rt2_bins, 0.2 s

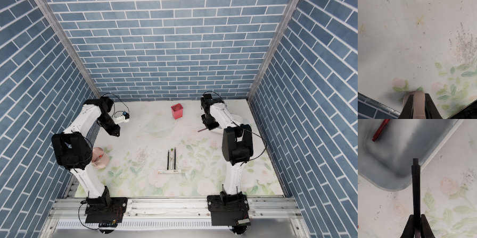R 399 -259 108, 15 -11 -98, -93 -35 -10, 8. L 352 295 132, -2 -10 -100, -72 -69 8, 18. Camera -138 -86 882, 62 1 -79, -2 -100 -3

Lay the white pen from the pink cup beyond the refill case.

0 121 138 127 127 130 141 248 121 145 131 125 126 117 205
